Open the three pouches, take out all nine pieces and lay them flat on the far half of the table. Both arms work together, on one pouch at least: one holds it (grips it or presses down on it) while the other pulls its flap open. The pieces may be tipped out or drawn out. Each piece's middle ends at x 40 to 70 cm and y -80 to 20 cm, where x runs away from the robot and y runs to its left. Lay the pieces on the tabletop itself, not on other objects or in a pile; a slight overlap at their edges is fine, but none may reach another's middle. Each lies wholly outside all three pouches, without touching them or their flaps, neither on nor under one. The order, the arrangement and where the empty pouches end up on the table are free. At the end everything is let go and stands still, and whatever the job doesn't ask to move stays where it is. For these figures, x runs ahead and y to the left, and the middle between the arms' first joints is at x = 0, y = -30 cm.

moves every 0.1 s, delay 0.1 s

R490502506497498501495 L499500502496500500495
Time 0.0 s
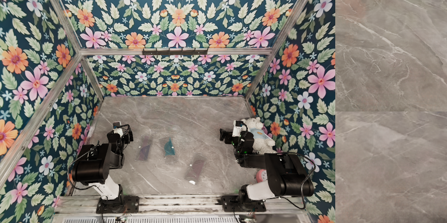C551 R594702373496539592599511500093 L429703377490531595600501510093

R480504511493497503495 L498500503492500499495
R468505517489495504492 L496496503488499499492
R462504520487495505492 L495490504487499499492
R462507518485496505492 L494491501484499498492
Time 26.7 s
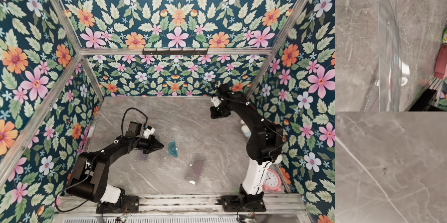C551 R572687388495596528598500517041 L494695344587549510549413508009

R475502473485505497500 L538490527502500487500
R480503471485506496500 L541492532502499486500
R480501470485507495500 L545492536504498484500
R487502475488506495500 L536488531505498486500
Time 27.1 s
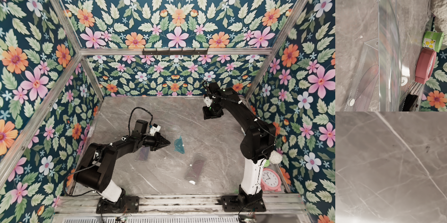C551 R561684382495598519599502516041 L503696349591541508540409510009

R493503479489506495500 L536485532506498485500
R498505481490505495500 L539483533507498484500
R497505483491505495500 L545486536507499483500
R498506486493503496500 L536488527506499486500
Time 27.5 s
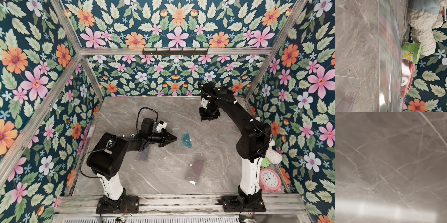C551 R556682377497599512599502513041 L514697356595530510529405509009

R500507491494503496500 L535487528506498486500
R504508495496502496500 L534485528506498485500
R505508497497502497500 L536488529506498486500
R505508497497502497500 L532491525505497487500
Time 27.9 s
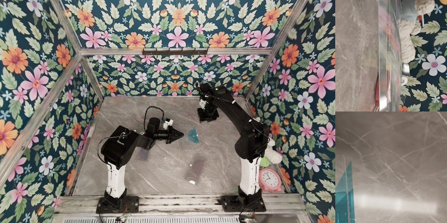C551 R554681375498600509599501512041 L524697363598518509518402507009

R505508498497502497500 L524491520504497489500
R504508497497501497500 L520490519504496490500
R503507498497501498500 L518491517504496492500
R502504498 L517493515504496493500
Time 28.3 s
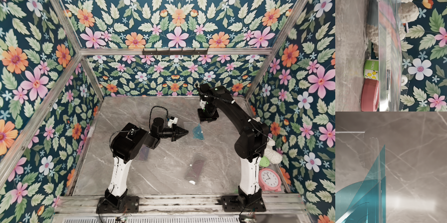C551 R555682375500600508599499511041 L530696367599510509510401506009

R502502499 L516495513503497494500
L514497513503497494500
L513499513502497494500
L513499512502497494500
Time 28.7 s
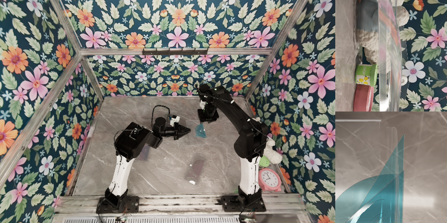C551 R555683374501600507599499511041 L533696369599506509506400504009

L512499510502497495500
L510498508502497496500
L508497508502497497500
L507498508502497497500
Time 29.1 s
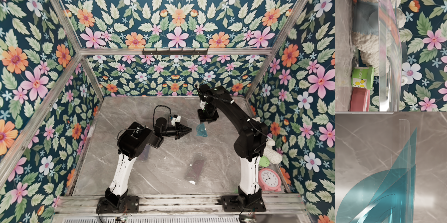C551 R555683374501600506599499511041 L535696370600504509503400504009

L507499507502497497500
L506499507502497497500
L506500507501497497500
L505501506501497498500
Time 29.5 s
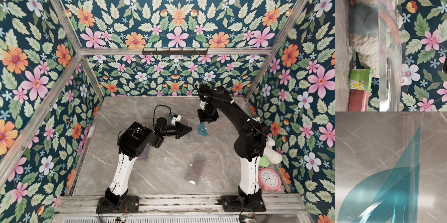C551 R555683374501600506599499511041 L536695371599503510502400503009

L503499504
L501498502
L500498501
hold
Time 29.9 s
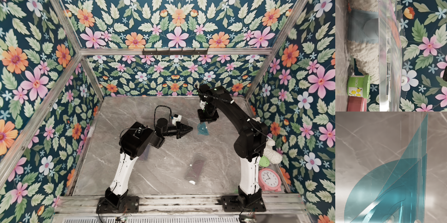C551 R555683374501600506599499511041 L537696372599501512501400503009

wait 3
R501504500499500506500
R503508500498500511500
R505514499496499518500
R507512500497499524500
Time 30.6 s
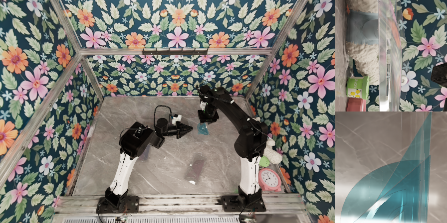C551 R556687374497600502599502510041 L537695372599501512500400502009

R504506501499498528500
R500500502501497531500
R496498503502496532500
R495499502502496532500
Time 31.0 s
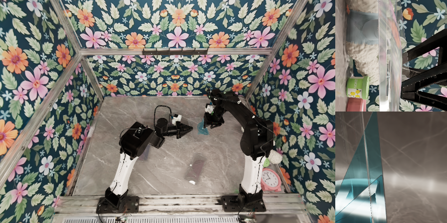C551 R562695373475597494597525506041 L537695372599501512501400503009

R498499502502496527500
R501498501502497523500
R505498502503497516500
R508502501502497511500
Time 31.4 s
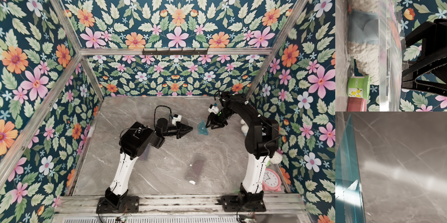C551 R565697374455589494589546506041 L537696372599501512501400503009

R509505500501497508500
R508509499501497506500
R505508498500498505500
R504507498500498504500
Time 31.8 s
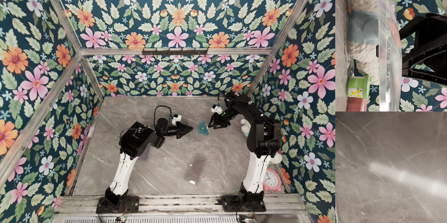C551 R569698375451587494586550508041 L537696372599501512501400503009

R503505499500499504500
R502504499500499504500
R504503499500499504500
R505502499500499504500
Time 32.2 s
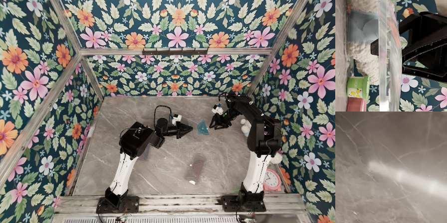C551 R571700375450587494586550508041 L537696372599501512501400503009

R506502499500499504500
R505501498500500504500
R502499498500500504500
R499499497499499504500
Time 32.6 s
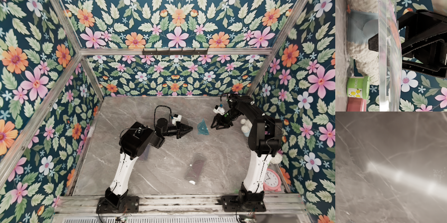C551 R573701376450587495586550509041 L537696372599501512501400503009

R497499497499499504500
R497499497499499504500
R497498497499500504500
R497497497500500504500
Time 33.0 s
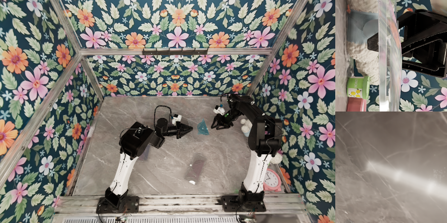C551 R573701375450586494586550509041 L537696372599501512501400503009

R498498497500500503500
R499499498
R499499498
R499499498
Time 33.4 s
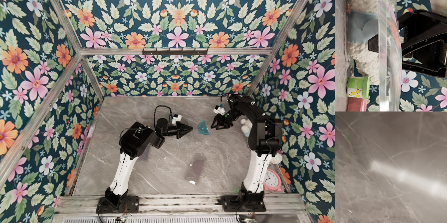C551 R573701375448585494585552509041 L537696372599501512501400503009

R499499498
hold
R500498501
R500497501
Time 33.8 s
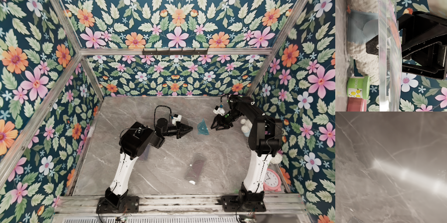C551 R573701375447585493584553508041 L537696372599501512501400503009

R500497501
R500498501
R500498501
R504490501 L498505511500499501500
R508483502 L496511521500498502500
R510479504502500498500 L495517533499497504500
R512478506504499496500 L492524541498496505500
R511481505504498493500 L490527543497495506500
R510490507506498487500 L498530537495496511500
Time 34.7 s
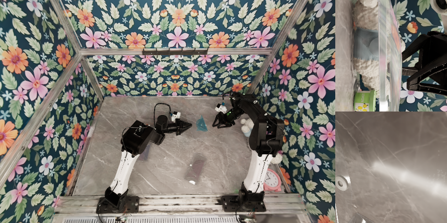C551 R575697376448585495585553509041 L536699381599502516502400500009

R510496511510498482500 L506531531494497515500
R509499515513498478500 L513525520493499521500
R507500520515499476500 L515522512493499525500
R507500523516501476500 L511519504491499528500
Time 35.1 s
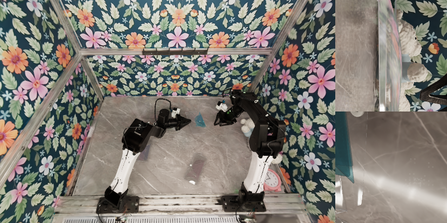C551 R577695378460592501591540515041 L537704392597515519515401502009

R509499525517503476500 L508511498491500529500
R510496527518505476500 L506497496492500529500
R510491530520506477500 L503484497494500528500
R509489528519506480500 L501480497495499524500
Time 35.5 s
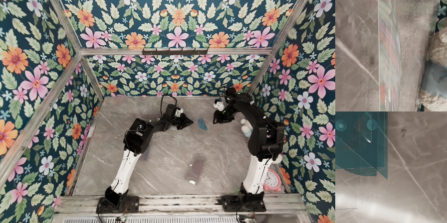C551 R577695382479597513596518520041 L541709393590541517540409509009

R509488526517506484500 L498482494495499521500
R508491520513505489500 L494491492494499516500
R507493515509505492500 L493495492495499511500
R505495510506504494500 L493496493496500506500
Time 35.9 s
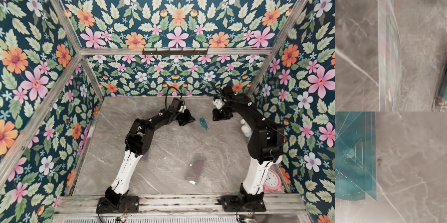C551 R578693387491597525598504519041 L543705394581556516555417511009

R503495509505503496500 L495495494497500504500
R502495508505502497500 L491489495
R501495507505502497500 L485487494
R501495506504502497500 L473483492
